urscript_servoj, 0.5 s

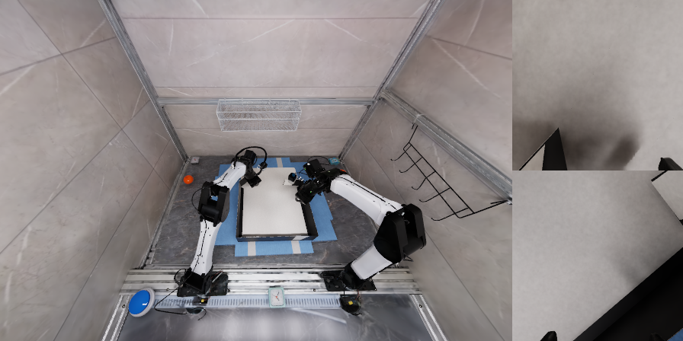R joints 21 98 78 -52 -7 -27, 349 -153 125, 23 21 -95, 74 -67 3, 62. L joints -20 136 118 -51 8 36, 508 90 58, 28 -23 -93, -83 -54 -12, 76. Camera -42 90 799, 64 -2 -77, -3 -100 0
servoj([0.3647, 1.7101, 1.3530, -0.9111, -0.1144, -0.4686]) # right
rq_move(85) # right
servoj([-0.3505, 2.3816, 2.0578, -0.8869, 0.1350, 0.6362]) # left
rq_move(46) # left

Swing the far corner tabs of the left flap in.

servoj([0.4587, 1.2236, 0.9134, -0.7922, 0.0620, 0.2605]) # right
rq_move(107) # right
servoj([-0.3828, 2.2286, 1.8599, -0.9627, 0.1713, 1.2126]) # left
rq_move(43) # left
